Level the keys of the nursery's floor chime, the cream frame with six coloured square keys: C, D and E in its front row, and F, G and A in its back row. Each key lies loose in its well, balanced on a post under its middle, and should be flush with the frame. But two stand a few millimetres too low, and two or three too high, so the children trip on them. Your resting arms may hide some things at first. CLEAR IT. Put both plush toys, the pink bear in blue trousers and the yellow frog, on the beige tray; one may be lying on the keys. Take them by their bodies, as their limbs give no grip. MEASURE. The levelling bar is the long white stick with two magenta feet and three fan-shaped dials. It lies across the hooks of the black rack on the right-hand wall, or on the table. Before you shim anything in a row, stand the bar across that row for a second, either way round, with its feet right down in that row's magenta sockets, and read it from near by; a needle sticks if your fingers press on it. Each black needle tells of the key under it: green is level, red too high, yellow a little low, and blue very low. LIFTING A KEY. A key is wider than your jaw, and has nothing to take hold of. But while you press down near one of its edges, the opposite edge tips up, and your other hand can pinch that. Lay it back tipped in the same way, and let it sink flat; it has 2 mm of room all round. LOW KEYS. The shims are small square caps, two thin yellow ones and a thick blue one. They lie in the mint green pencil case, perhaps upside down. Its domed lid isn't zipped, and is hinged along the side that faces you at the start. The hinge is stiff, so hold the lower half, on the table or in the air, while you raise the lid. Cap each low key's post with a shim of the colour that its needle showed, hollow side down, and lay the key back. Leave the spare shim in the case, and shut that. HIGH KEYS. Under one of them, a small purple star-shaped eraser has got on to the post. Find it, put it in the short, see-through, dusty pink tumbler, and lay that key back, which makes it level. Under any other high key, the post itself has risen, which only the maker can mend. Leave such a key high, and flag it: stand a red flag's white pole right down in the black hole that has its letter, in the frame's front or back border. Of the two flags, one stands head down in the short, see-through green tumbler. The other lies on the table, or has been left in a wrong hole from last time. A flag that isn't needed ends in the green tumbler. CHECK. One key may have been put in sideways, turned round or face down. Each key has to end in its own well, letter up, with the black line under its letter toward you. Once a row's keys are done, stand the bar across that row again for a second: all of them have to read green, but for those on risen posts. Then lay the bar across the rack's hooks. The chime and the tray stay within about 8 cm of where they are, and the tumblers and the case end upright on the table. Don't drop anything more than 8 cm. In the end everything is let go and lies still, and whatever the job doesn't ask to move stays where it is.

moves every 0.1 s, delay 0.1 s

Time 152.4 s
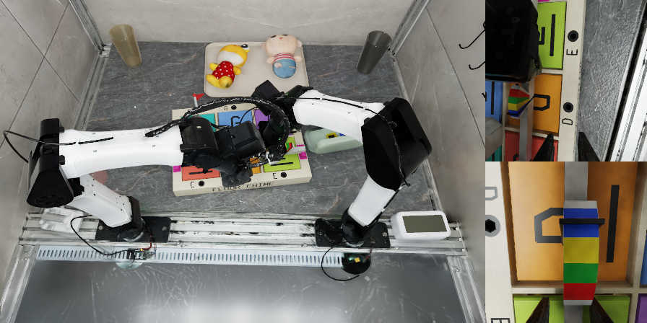C563 R515695354474597497488500599034 L503673332532591527517522404018

R500508502
R501508501
R502508501
R502506500
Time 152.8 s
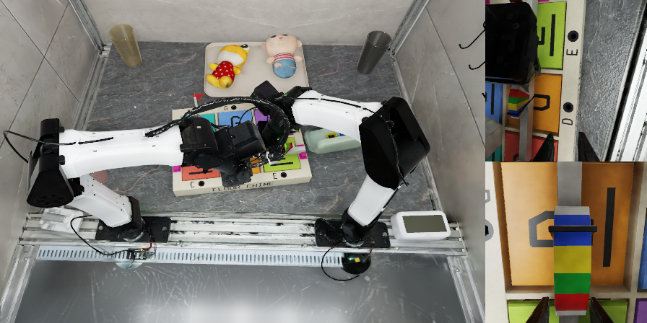C563 R514697355474597497488500599034 L503673332532591527517522404018

R502503500
hold
hold
hold
R501500500500501499466
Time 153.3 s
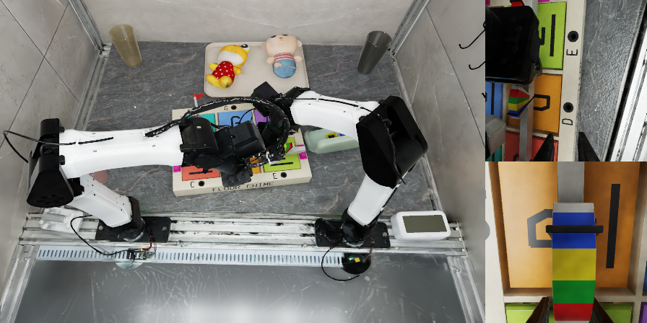C563 R514697355475597497488500599034 L503673332532591527517522404018

R501500500500500499466
R500500500500500500486
R500500500500500500487
R500500500500500500487
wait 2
R500488500
R500476501
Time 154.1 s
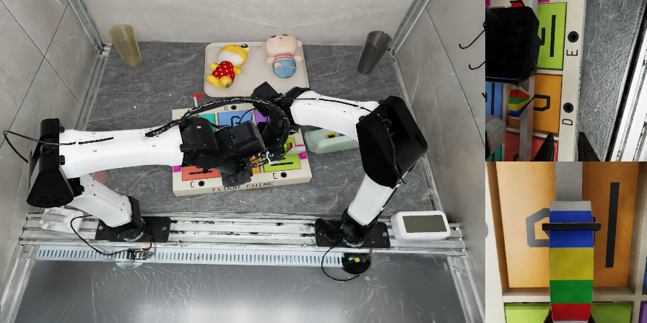C563 R515697355475597497489500599014 L503673332532591527517522404018

R497473519
R494473537
R490481554
R493490561
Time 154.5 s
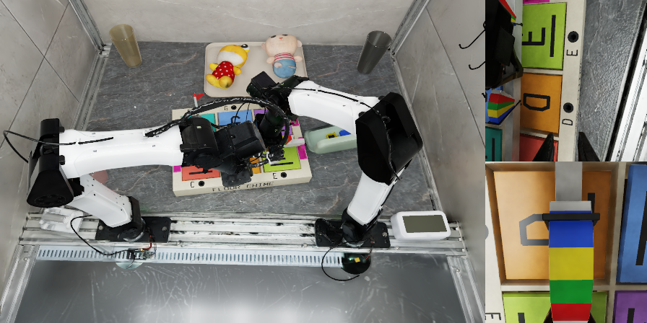C563 R513691363476597497490500600014 L503673332532591527517522404018

R494493559
R493492556500497501490
R494498539500496502490
R497506523500496502490
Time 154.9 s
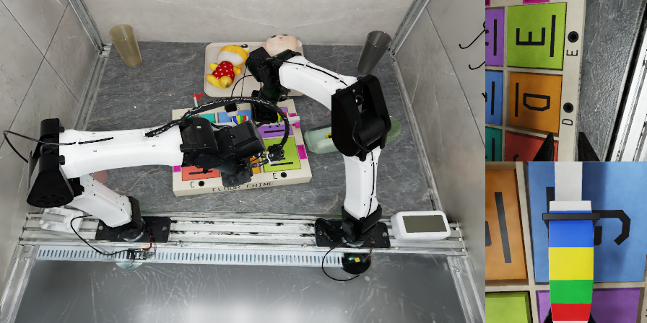C563 R511693384477597499491499600014 L503673332532591527517522404018

R500505506499497502490
R499500503499497502490
R498496503500498503490
R498496503500498503490
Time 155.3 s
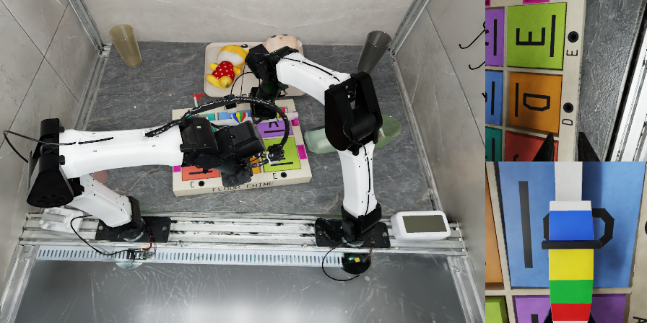C563 R511695384478598497490501599014 L503673332532591527517522404018

R498496503500498503490
R498496503500498503490
R498496503500498503490
R497496502
R497496501
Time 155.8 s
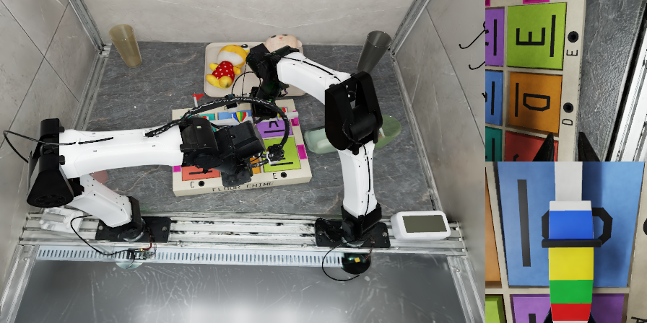C563 R511695385477597497488500599014 L503673332532591527517522404018

R498497500
R499498500
hold
hold
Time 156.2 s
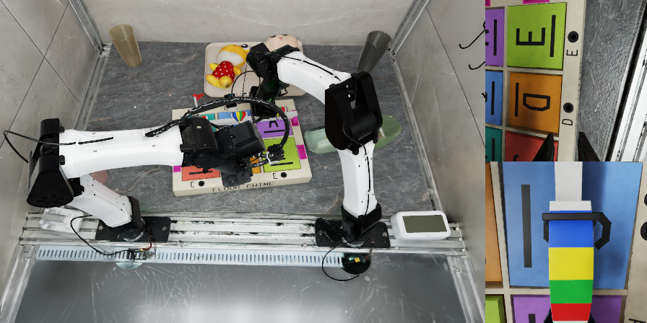C563 R511694385476597496487501599014 L503673332532591527517522404018

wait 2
R501500502
R501502502500502500490
R501503502
R501504501
R501506500
R501507500
R501508500
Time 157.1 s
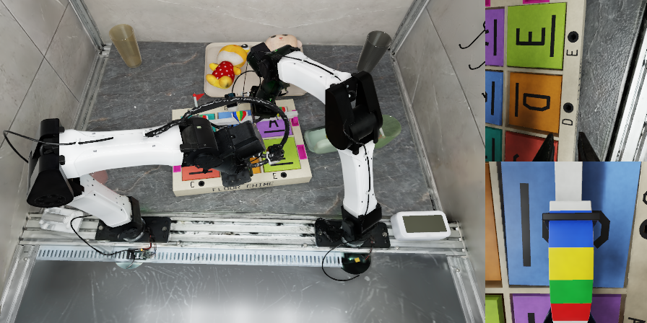C563 R511694385476597496488501599014 L503673332532591527517522404018

R501510500
R501512499
R502513498
R502513497
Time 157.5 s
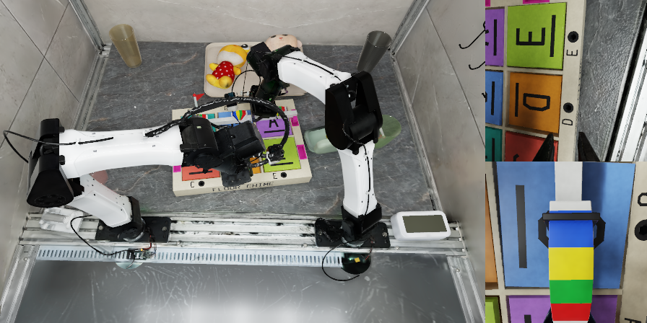C563 R511695386475597498488499599014 L503673332532591527517522404018

R503511497
R502510497
R502510497
R502510497
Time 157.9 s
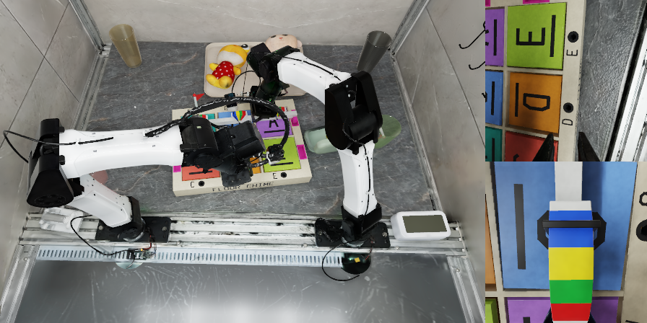C563 R511695386475597498488499599014 L503673332532591527517522404018

R502509497
R502506498
R501504499
hold
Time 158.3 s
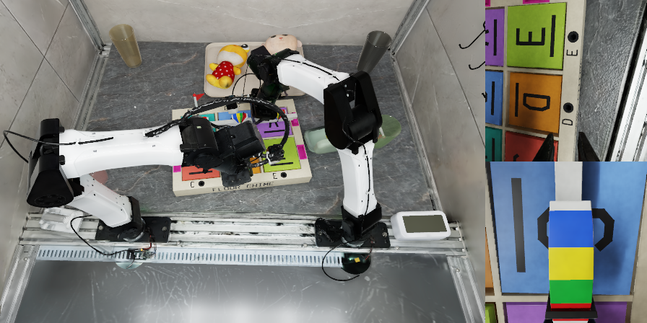C563 R511697385475597496489501599014 L503673332532591527517522404018

hold
hold
R501501500500500500514
R501501500500500500514
R501501500500500500512
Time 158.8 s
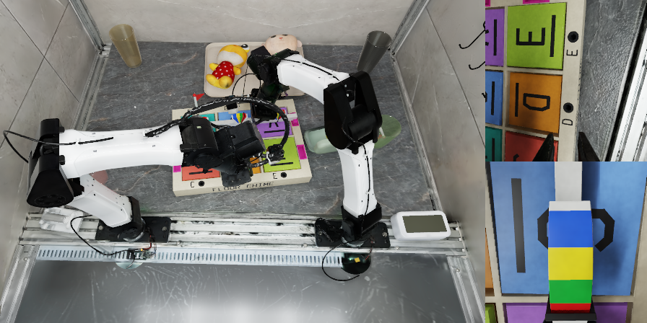C563 R511697385475597497489501599026 L503673332532591527517522404018

hold
hold
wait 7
R504484500 L500500500500500500482
R508469501 L500500500500500500482
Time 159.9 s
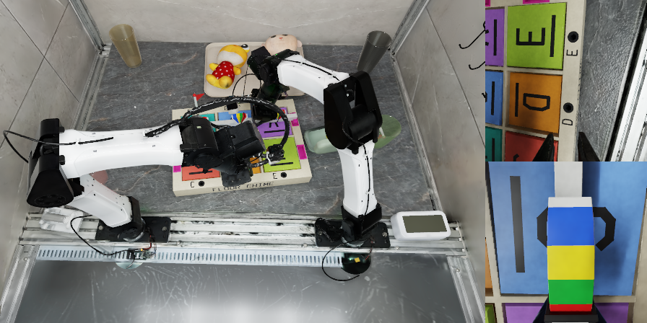C563 R511698385475597496489501599026 L503673332532591527517522404005

R510464497504501499500 L500500500500500500495
R509461494508501499500
R523448488510501498500
R538434487512501498500
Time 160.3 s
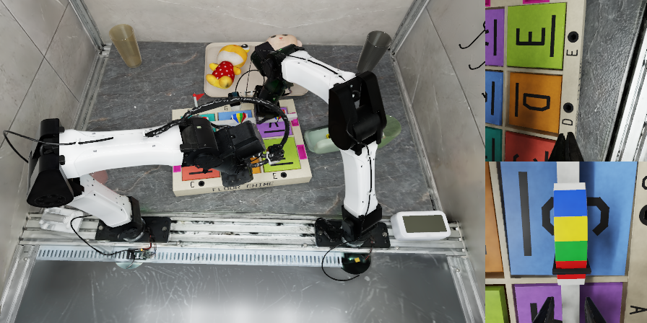C563 R515691384477597498491500600026 L503673332532591527517522404000

R551428482516503496500
R561432476520504494500
R559445470521504492500 L484478507501502500500
R552454470522503491500 L469456514501505499500
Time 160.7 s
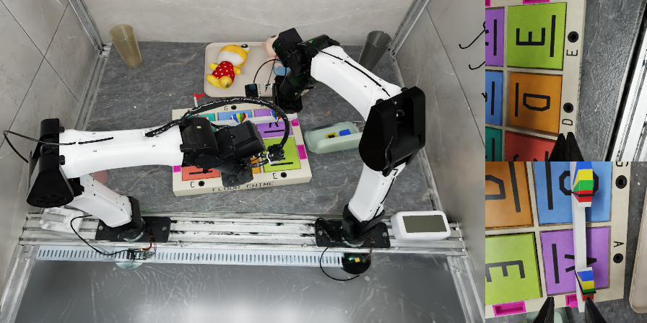C563 R530671376479597514496485599026 L503673332532591527517522404000

R548464464529506489500 L464445519501507498500
R549469457535509487500 L463445520501509498500
R531486450541511486500 L471459527500516500500
R511498453546513487500 L477472536499522503500
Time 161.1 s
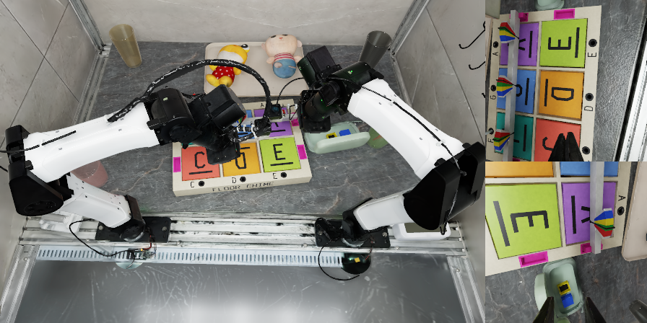C563 R543666360490593535495464593026 L496655340539588528516524404000

R494513468542515490500 L491492535499522503500
R490519484537519494500 L506509525499522502500
R480521494536521499500 L520526515498522502500
R469526493535519502500 L530530518500519499500
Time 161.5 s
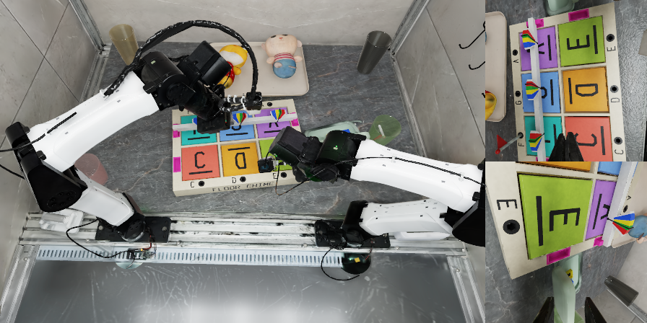C563 R539676343506579562484440578026 L494652353541588522501524403000

R469525493534516504500 L534531521501514497500
R475522497534514507500 L534531520502511496500
R486504504527511511500 L535535518502509496500
R492490507520506512500 L536540517501509496500
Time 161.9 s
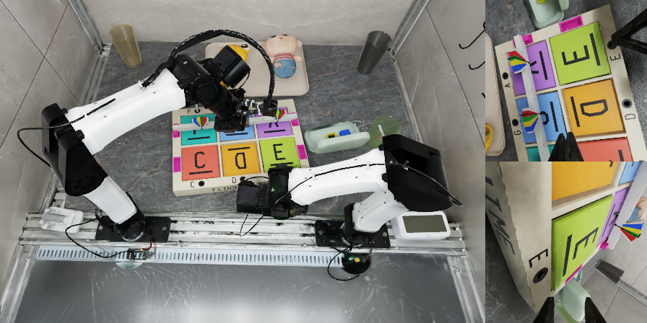C563 R531692338522558578485423562026 L506663360544588516487524404000

R494481508514503512500 L540547517501508497500
R495482506511500509500 L545551515501508497500
R495483505509499506500 L550558510501507497500
R496484504508499505500 L552563507500506497500
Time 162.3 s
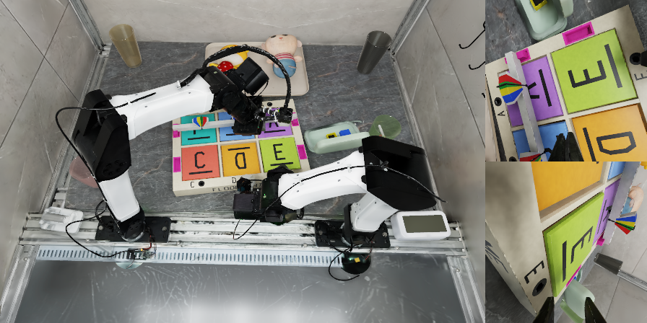C563 R530691340521554581493418557026 L519679365545588513481524405000

R496486504507499504500 L539551507501504496500
R497489503505499502500 L525536507501503496500
R498493502503499500500 L513513507502501495500
R499496501 L506504504501501496500
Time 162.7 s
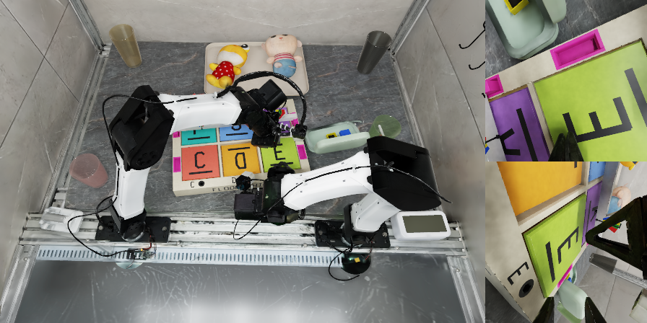C563 R530688341518550585495414552026 L529693366547587512477526406000

R499498500 L501505501
L498507499
L497508498
L496508497
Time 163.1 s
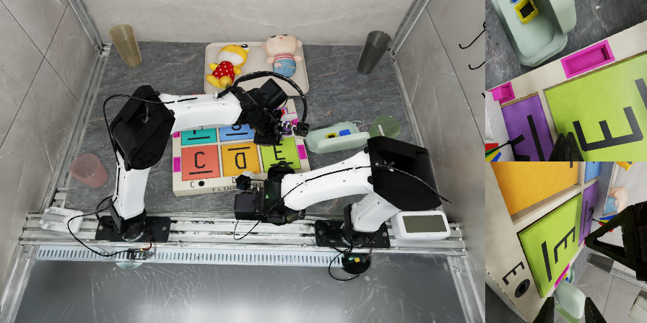C563 R530688341518549585494414551026 L530692367549586513478527406000

L496508497
L496508497
L497505499
L499503500
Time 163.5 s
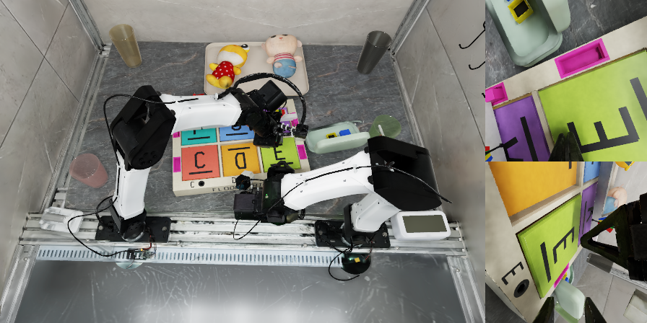C563 R529687341518549585495414551026 L530694366549586511477525406000

hold
hold
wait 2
R501504503 L499503501
R501506506 L499507502
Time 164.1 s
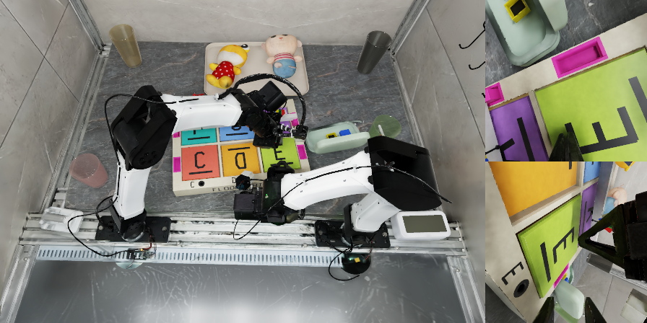C563 R529687341518549585494414551026 L530694366549587511476525406000

R501506506 L499507501
R503507507 L499508501
R505509509 L499507502
R506510510 L500506502
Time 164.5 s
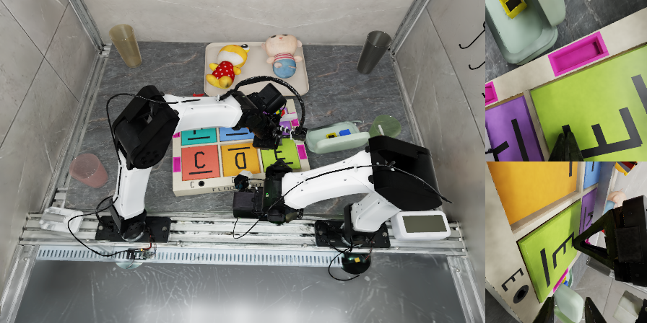C563 R528688342517550585493414551026 L529697366549587511476525406000

R505508507 L499508502
R504506505 L499509502
R504505503 L499509501
R505504503 L499507501
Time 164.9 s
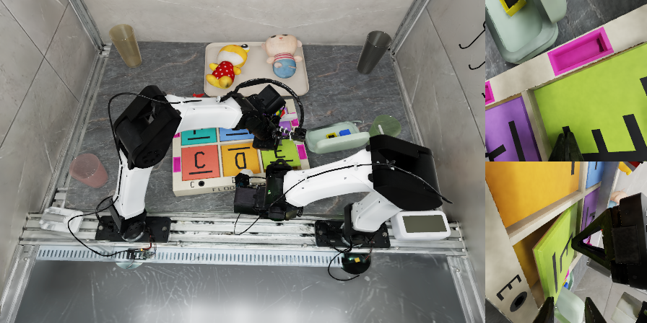C563 R528689343517550585493415552026 L529699366549586511477526406000

R506504502 L499504500
R506504502 L499502500
R505504502
R502502502
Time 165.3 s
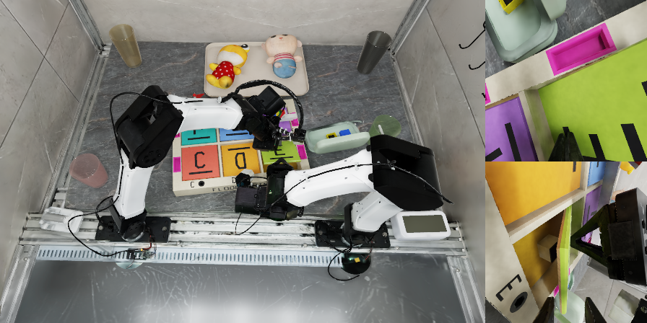C563 R530690344518550585493415552026 L529700366549586511477526406000

hold
L499502499
L499501499
hold
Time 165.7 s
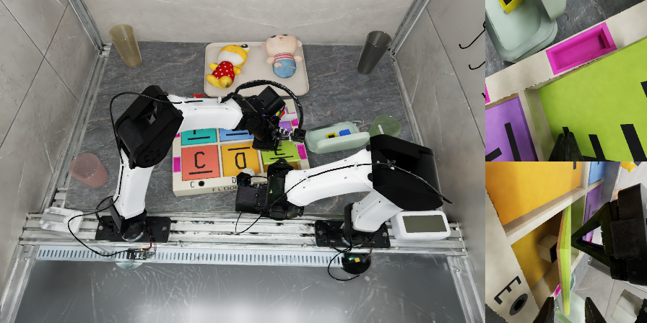C563 R530690344518550585494414552026 L529700366549586511477526406000

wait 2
R501502503501500500500
R503504507
R503506510
R500504511
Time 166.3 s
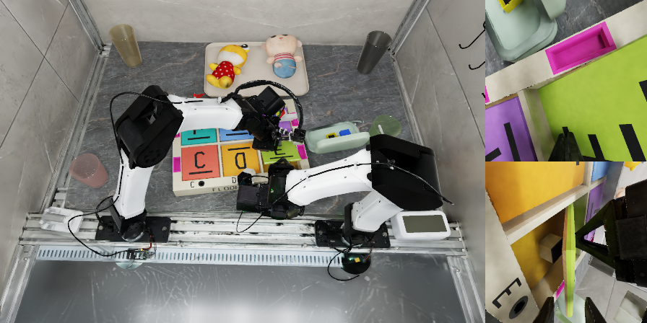C563 R531691345518550585494415552026 L529700366549586511477526406000

R497503510502499501500
R495501507
R496501507
R497501507
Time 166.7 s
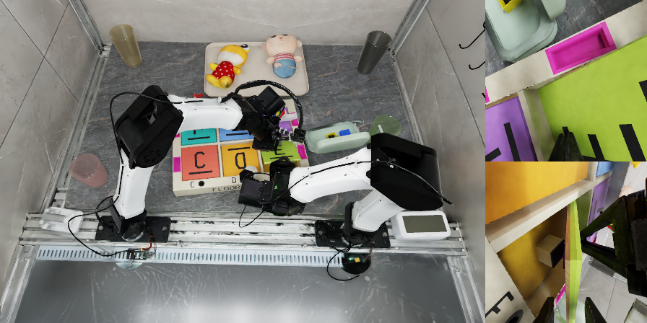C563 R532693348518550585493415552026 L529700366549586511477526406000

R498502509
R498502508
R497500506
R496499503
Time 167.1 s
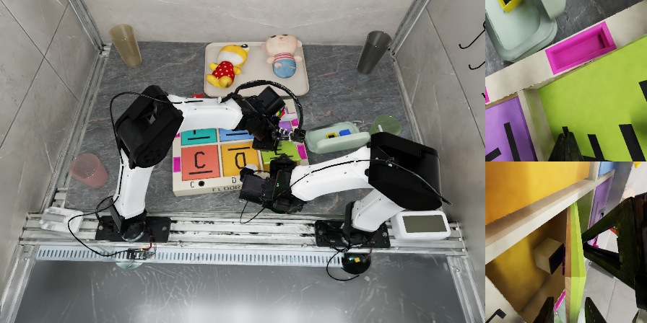C563 R532694350519549585493415551026 L529700366549586511477526406000

R496498502
R497498501
R498498501
R498498501
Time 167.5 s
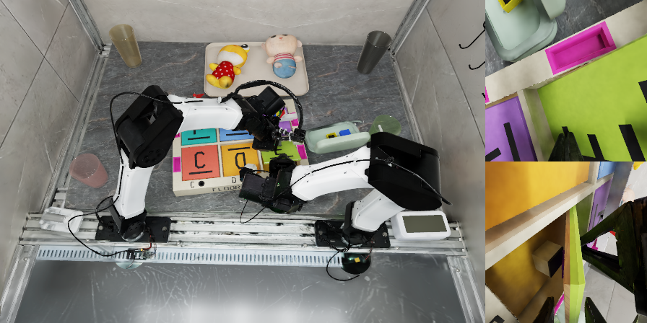C563 R532694350518549585493414551026 L529700366549586511477526406000

R499498501
hold
hold
hold
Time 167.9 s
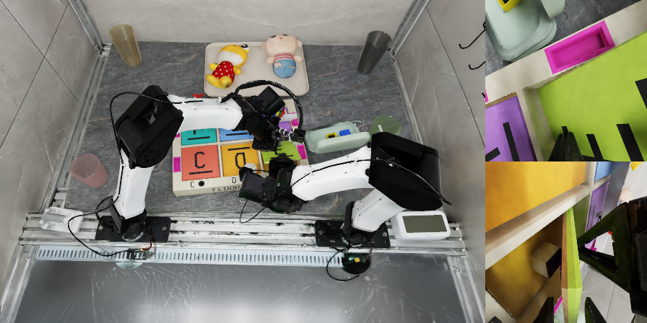C563 R531694350518549585494414551026 L529700366549587511477525406000

hold
hold
R500501500500501500473
R500501500500501500473
R500501500500500500490
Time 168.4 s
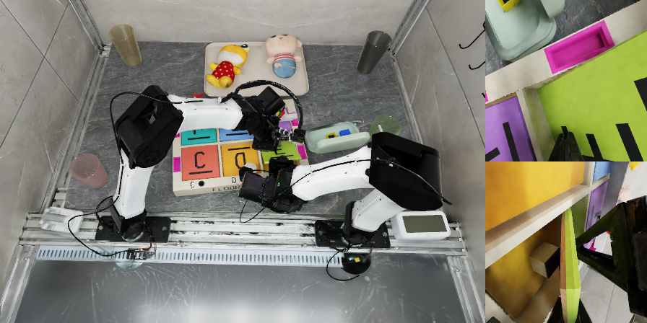C563 R531694350518549585494414550008 L529700366549587511477525406000

R500500500500501500493
R500500500500501500493
R500500500500500500493
hold
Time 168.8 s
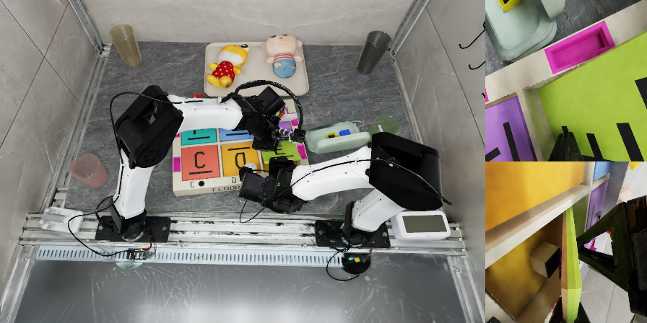C563 R531694350518549585494414550008 L529700366549587511477525406000

hold
L499489503
L499477505
R500491497 L498468513500499500500
R501482493 L499459522500498499500
R501469487 L500458523496491499500
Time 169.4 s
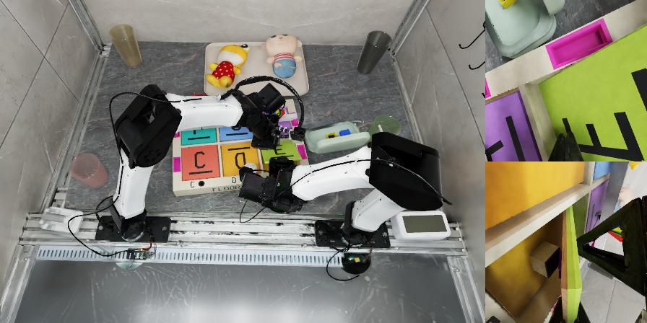C563 R532693350519549585494414551008 L528695369547588510477523406000

R503459483 L499464516491484500500
R499462468 L498483496487482502500
R496470457 L495501482484481503500
R493483443500501497493 L493511475486483504500
